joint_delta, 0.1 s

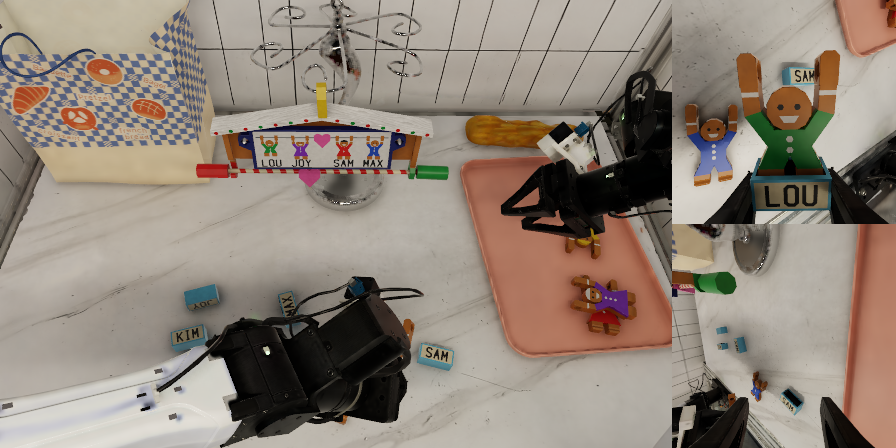R joints -11 111 94 -70 -44 -7, 391 -260 156, 16 68 -72, 1 -73 -69, 53. L joints -64 91 62 -29 1 -52, 173 -55 111, 21 -48 -85, -27 -86 42, 48. Camera 4 5 714, 56 -1 -83, -1 -100 1

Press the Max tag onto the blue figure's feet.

R470569580464659523501 L464572575391469475455
